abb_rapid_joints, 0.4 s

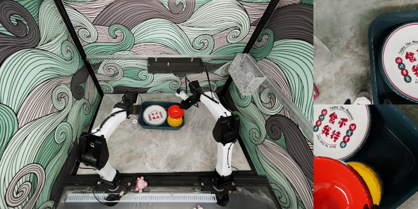R joints 13 123 116 -63 -24 -24, 460 -121 163, 22 47 -86, 69 -69 -20, 5. L joints -16 94 78 -37 -9 -5, 424 202 182, 61 -4 -79, -13 -99 -5, 35. Camera -125 53 884, 65 0 -76, 0 -100 0
T_ROB_R: MoveAbsJ [13.0,123.1,116.3,-63.3,-24.2,-24.2], vmax, fine, tool0;
T_ROB_R: g_MoveTo 5.1;
T_ROB_L: MoveAbsJ [-16.0,94.4,78.0,-36.7,-8.7,-5.5], vmax, fine, tool0;
T_ROB_L: g_MoveTo 35.5;

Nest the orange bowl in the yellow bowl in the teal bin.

T_ROB_R: MoveAbsJ [13.5,124.1,117.0,-64.1,-21.2,-24.8], vmax, fine, tool0;
T_ROB_R: g_MoveTo 0.0;
T_ROB_L: MoveAbsJ [-6.2,93.6,77.5,-31.7,2.4,2.3], vmax, fine, tool0;
T_ROB_L: g_MoveTo 36.4;
